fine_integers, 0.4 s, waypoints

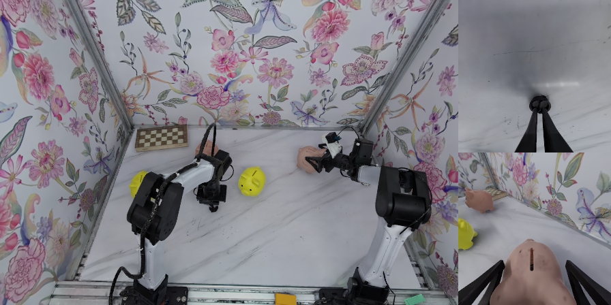R 515 -269 94, 66 66 -35, 70 -71 -1, 92. L 314 141 32, -1 1 -100, -5 -100 -1, 9. Camera -136 62 884, 64 2 -77, 1 -100 -1
51513,-26905,9429,-21025,-8559,-14551,9222,31353,14073,3235,-31268,852,203,906

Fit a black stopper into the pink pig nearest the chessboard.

51531,-26834,9346,-21053,-8535,-14516,9360,31370,13965,1622,-31266,879,184,796
